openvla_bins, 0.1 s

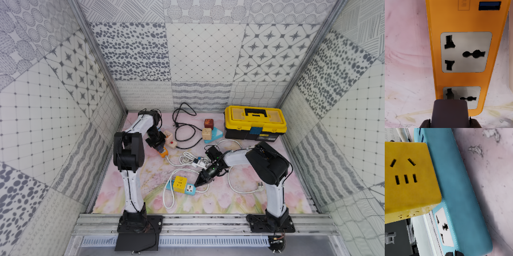R 24 300 826, -76 65 1, 33 37 87, 0. L -195 119 931, 12 72 69, 77 -50 39, 28. Camera 868, 1 -63 -78

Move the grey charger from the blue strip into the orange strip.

128 128 128 128 128 128 0 128 130 129 128 128 128 0
